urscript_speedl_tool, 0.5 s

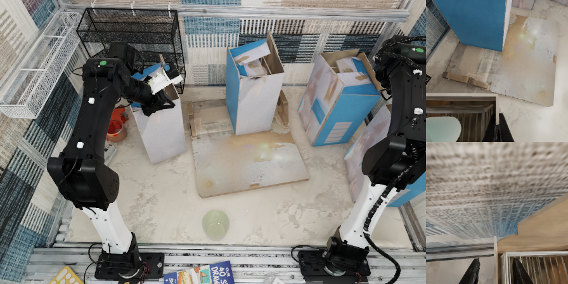R 584 560 502, 82 58 -7, -10 3 -99, 34. L -139 578 532, 61 74 28, 40 1 -91, 3. Camera 861, -2 83 56, 100 2 0

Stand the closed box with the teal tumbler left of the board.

speedl(in_tool([-0.005, 0.001, 0.007, -0.01, -0.05, -0.01]), a=5) # right
rq_move(163) # right
speedl(in_tool([-0.007, 0.002, 0.005, -0.03, -0.02, -0.03]), a=5) # left
rq_move(255) # left
